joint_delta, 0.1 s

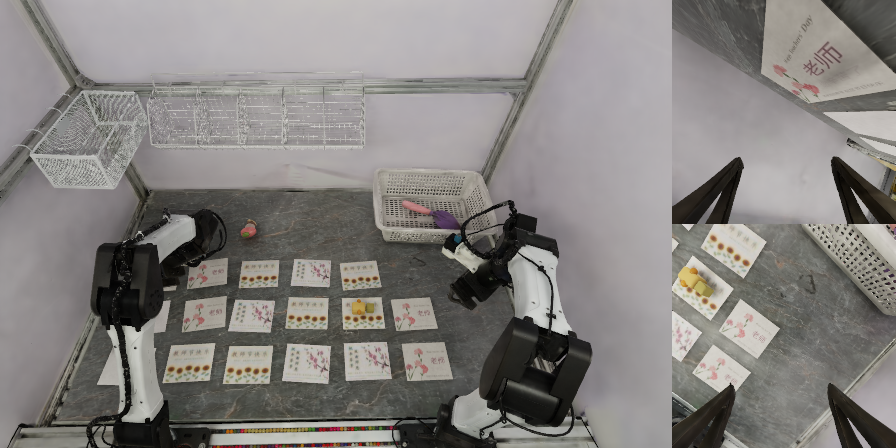R joints -23 89 74 -67 -17 -62, 299 -376 142, 25 22 -94, 64 -76 -1, 91. L joints -4 127 95 -73 -59 41, 389 421 93, -6 87 -50, -83 -32 -46, 91. Camera -109 -56 883, 63 -2 -78, -2 -100 1

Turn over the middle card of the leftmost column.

R500500500500500500501 L484456433520527109501
